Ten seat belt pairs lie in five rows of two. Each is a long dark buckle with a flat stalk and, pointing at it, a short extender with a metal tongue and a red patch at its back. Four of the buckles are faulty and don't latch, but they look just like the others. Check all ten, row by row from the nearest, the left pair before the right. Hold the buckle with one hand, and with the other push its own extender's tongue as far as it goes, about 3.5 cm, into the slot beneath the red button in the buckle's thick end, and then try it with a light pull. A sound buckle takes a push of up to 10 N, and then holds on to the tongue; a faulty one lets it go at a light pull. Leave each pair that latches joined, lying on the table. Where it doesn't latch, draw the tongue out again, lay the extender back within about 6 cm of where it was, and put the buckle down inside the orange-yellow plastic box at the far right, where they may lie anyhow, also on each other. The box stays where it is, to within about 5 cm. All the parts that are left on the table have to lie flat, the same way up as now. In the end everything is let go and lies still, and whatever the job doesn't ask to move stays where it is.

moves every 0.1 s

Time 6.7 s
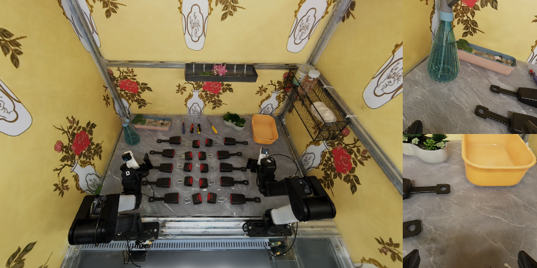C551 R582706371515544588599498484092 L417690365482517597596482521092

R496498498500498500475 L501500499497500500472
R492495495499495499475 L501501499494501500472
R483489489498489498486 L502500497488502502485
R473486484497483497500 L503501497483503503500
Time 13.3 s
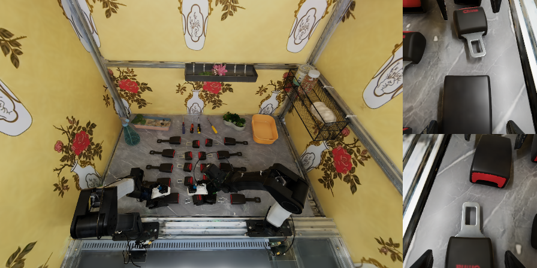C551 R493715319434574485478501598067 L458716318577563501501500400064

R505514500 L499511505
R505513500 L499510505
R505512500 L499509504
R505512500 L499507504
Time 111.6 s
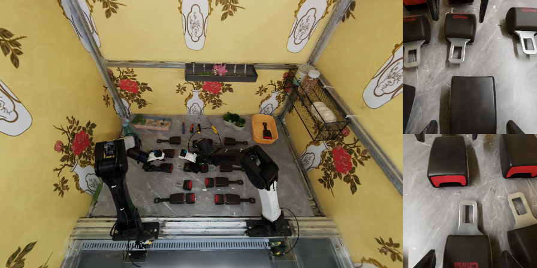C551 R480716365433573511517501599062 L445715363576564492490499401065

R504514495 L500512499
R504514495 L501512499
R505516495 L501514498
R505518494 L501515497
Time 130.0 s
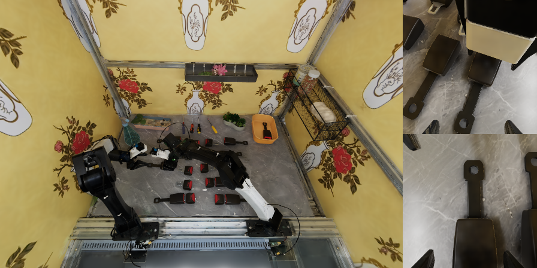C551 R449712365446584505512502599064 L426702366574564521527500404061

R498517504
R498517503
R500517503
R501516502
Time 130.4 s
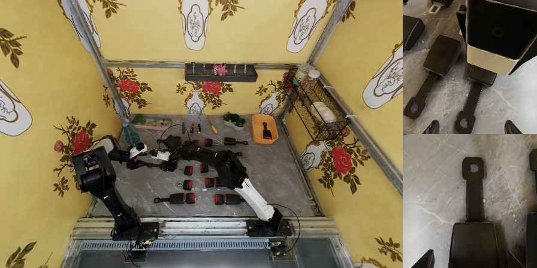C551 R449716365445584505511502599064 L425702366574564521527500404061

R501515502
R501513502
R501513502
R501513502
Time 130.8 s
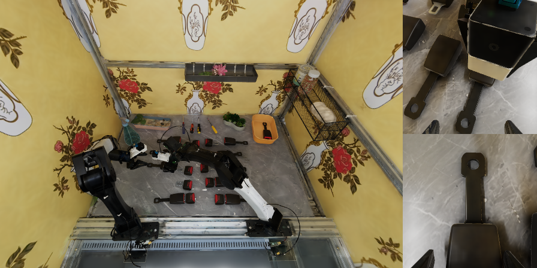C551 R448719365445583505511501599064 L425702366574564521527501404061

R501511501
R502509501
R503507501
R502506501
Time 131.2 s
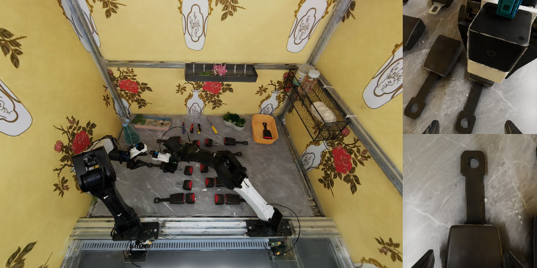C551 R448720366445583505511501599064 L425702366574564521527501404061

R502505501
R502505501
R502505501
R502505500
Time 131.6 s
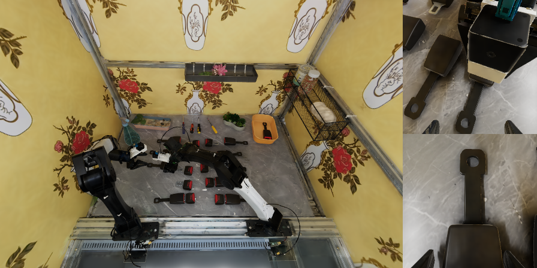C551 R448720366445583505511501599064 L425702366574564521527501404061

R502504500
hold
hold
R499498501
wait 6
R499498500
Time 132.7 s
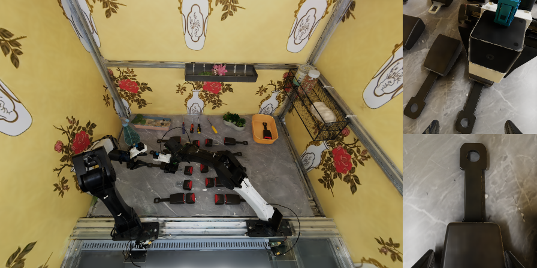C551 R449722366446584505510501599064 L425702366574564521527500404061

R499498500500500500465
R499498500500500500465
R499498500500500500480
R499498499500500500481
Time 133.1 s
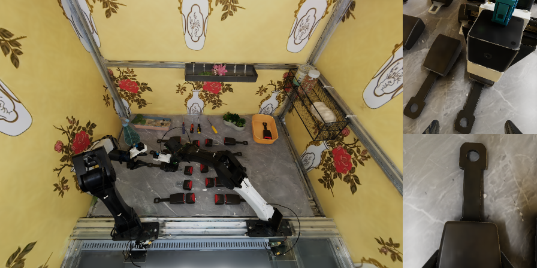C551 R449722366446584505510501599050 L425702366574564521527500404061

R499498499500500501481
R499491499
R499484500
R499470500
R499455500
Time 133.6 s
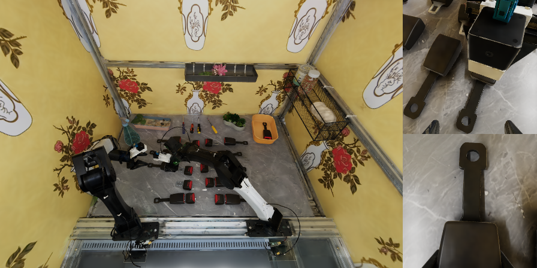C551 R450720366448585504510502599050 L425702366574564521527500404061

R497451501
R498444503502501503490
R500439503502501503490
R501440503502501504490
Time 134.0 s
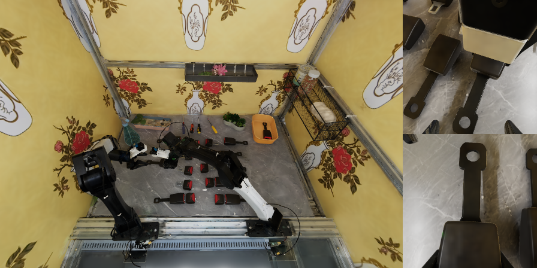C551 R450712366449586503511503599050 L425702366574564521527500404061

R513444508502505504490
R527453511501509503490
R530456512501510503490
R534454518502512505490 L505500500500500500505
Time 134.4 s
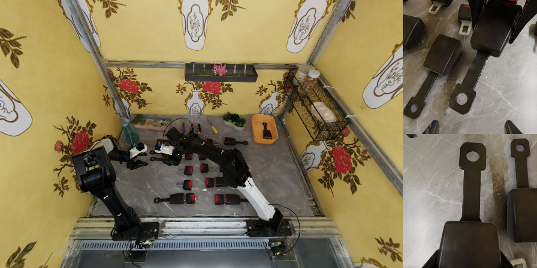C551 R456706367451587503515505599050 L425702366574564521527500404061

R533455521504513507490 L510499499500500500506
R537460521504514506490 L514499499500501501500
R526463519505512507490 L514499497
R525463521506513507490 L523497496499501501500
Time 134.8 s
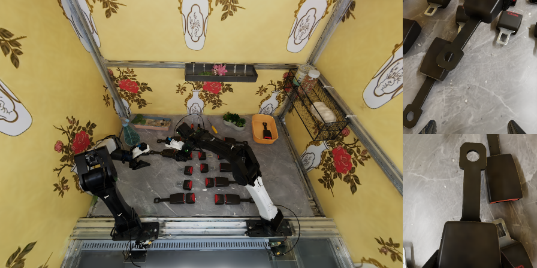C551 R470702372452587507529508596050 L429703367574564519525500403067

R527463522506513507490 L531494496500501502500
R534464523506515507490 L540492496500502502500
R527464520506512507490 L531491498
R529463523507513507490 L530493500501500502500
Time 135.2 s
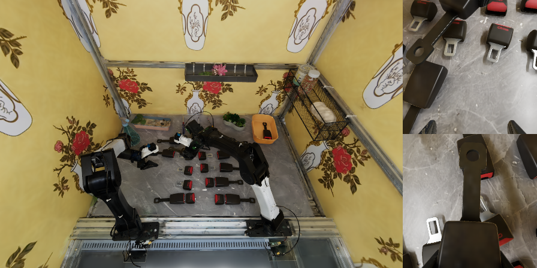C551 R480700377453587511540509591050 L440702365574566515520500402067

R530464523507513506490 L534495499501500503500
R536466522506514505490 L540496498501500503500
R529467519506512505490 L534494499
R531468521506513505490 L531494502502499502500
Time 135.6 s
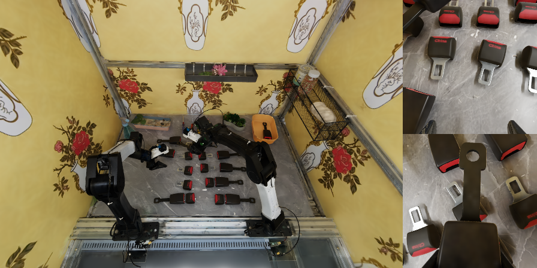C551 R491698382454587516550510586050 L453702364573567512516500401067

R533469520506513505490 L533495503501499502500
R538470520506514504490 L539496501501500503500
R531470518506512504490 L533495500
R531469519507513504490 L532495501502499502500
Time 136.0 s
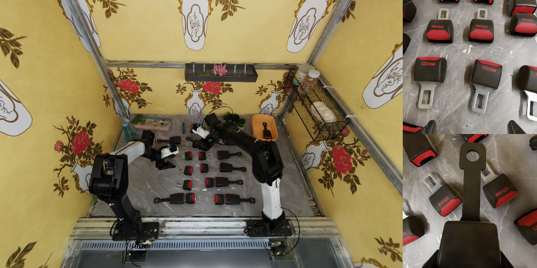C551 R502696387456587521560511579050 L464702363572569507512498401067

R533470519506513504490 L533495502502499502500
R539471519506514504490 L539495502502500502500
R532472516506512503490 L533495501
R534472516506512503490 L532495504503499502500
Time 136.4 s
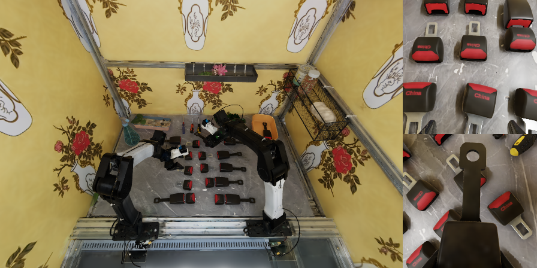C551 R513694392459587526570512571050 L476703361570571504508498400067

R535472516505513503490 L534495506503499502500
R539473516505514503490 L540496508503500502500
R533474513505512502490 L535496508503500501500
R535474513504512502490 L533499509503499501500
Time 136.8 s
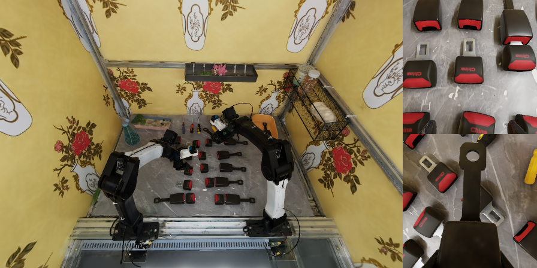C551 R524693397461587530578513562050 L488702361569573502505498400067

R536475513504512501490 L534500508502499501500
R540473515504514501490 L540499509503500501500
R533472514505512502490 L534498508503500500500
R534470517506512502490 L525497507503499500500
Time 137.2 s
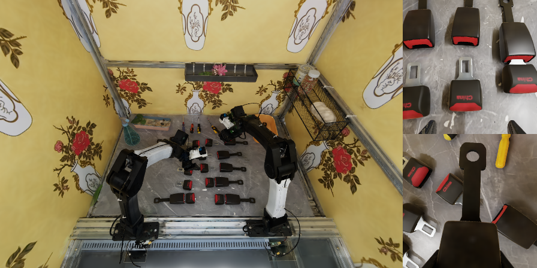C551 R534694399465589530584515553050 L498704360567574500502498400067

R535469519507512501490 L519497508503498500500
R539468522507514501490 L519497509503498500500
R532471519507512501490 L517497509503499500500
R534476519505513500490 L512497507503499499500
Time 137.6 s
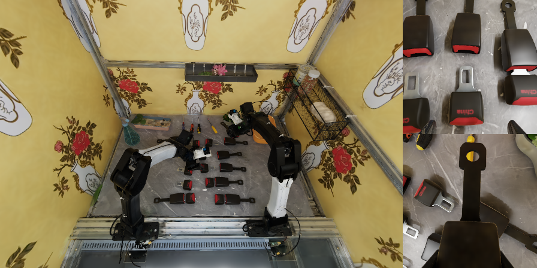C551 R546690404468588535589515543050 L502704361566575499502498400067

R535480518504513500490 L506496507503498499500
R540483521503514500490 L504496507503498499500
R534487518503512500490 L504495507503498498500
R536490517502512499490 L504495506503498498500
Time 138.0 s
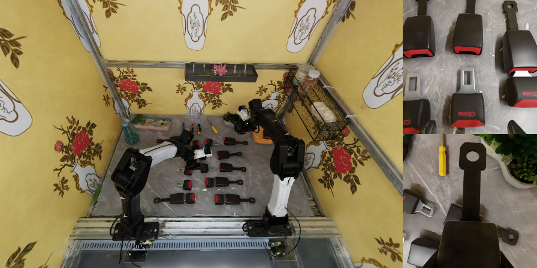C551 R558688410473588539594516531050 L503704361566575500502498400067

R537491517501513499490 L504496505503499498500
R540489520502514499490 L503497504
R533488517503512499490 L502498501
R537489516502513499490
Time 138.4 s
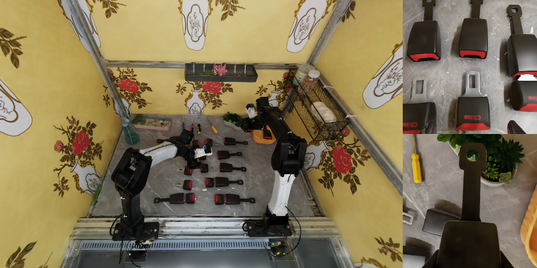C551 R569688414477588541597516519050 L504703363567574503503500400067

R538489517501513499490
R542489520502514499490
R535490515502512499490 L499500499
R536495513501513498490 L499500499
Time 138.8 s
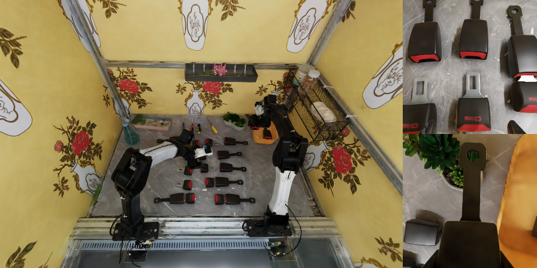C551 R580688419482589542598517507050 L504703363567574503503501400067

R535497514501513498490 L499500499
R536499517501513498490
R533499514501511499490
R531498511501510498490
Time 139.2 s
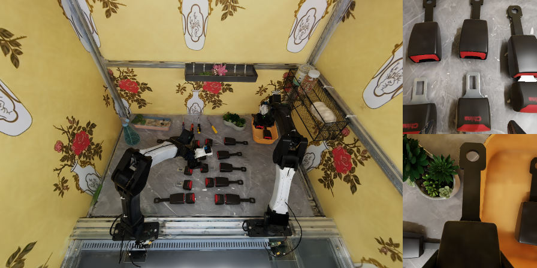C551 R590691423486590541598517497050 L504703363567574503503501400067

R525496509502509498490
R519494509503508498490
R515494508503506498490
R514493508503506498490
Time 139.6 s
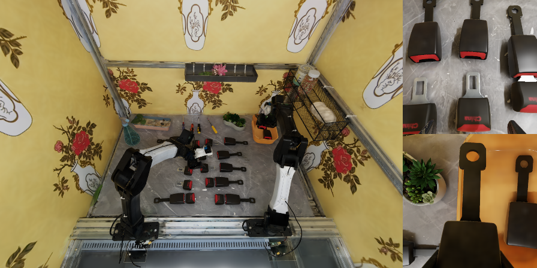C551 R594694424488590541598517492050 L504703363567574503503501400067

R515493508503506498490
R515492507503506498490
R514491507503505497490
R513491506503504497490
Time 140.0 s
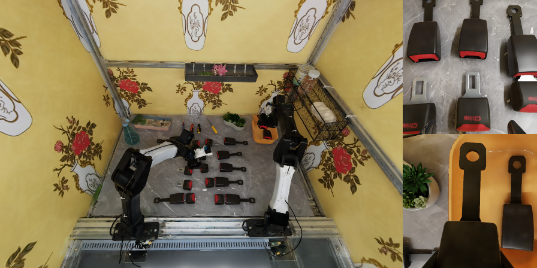C551 R597695425489591541598517489050 L504704363567574503503501400067

R512491506504504497490
R510491505503504498490
R509491505503504498490
R508490505504503498490
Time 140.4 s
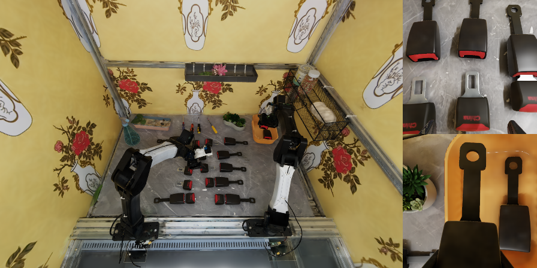C551 R598695426489591541598517487050 L504704363567574502503500400067

R507490504504503497490
R507489504504503497490
R507489504504502497490
R506490504504502498490
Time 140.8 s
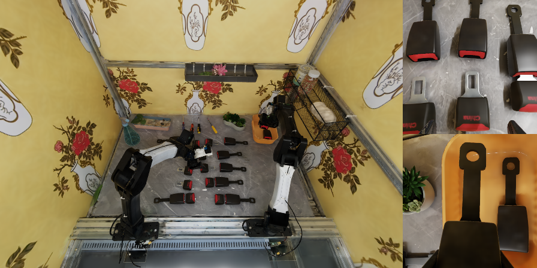C551 R599695426491591541598516486050 L504704363567574502503500400067

R504490503503501498490
R503491502503501499490
R501491501
R500491500
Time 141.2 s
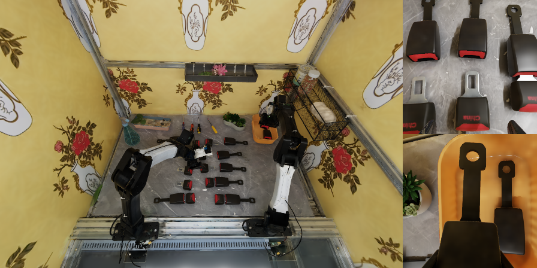C551 R600695427492590542598516485050 L504704363567574502503500400067

R500490500
R499491500
R499493500
R499496500
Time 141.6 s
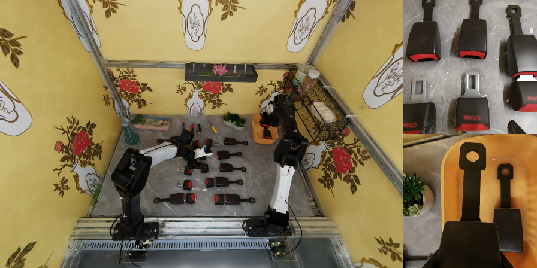C551 R600693427492589544598515486050 L504703363567574502503500400067

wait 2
R500502500
R500502500
R500502500
R500502500
R500502499
R500502500
R500502500
hold
R500507499
R501512499
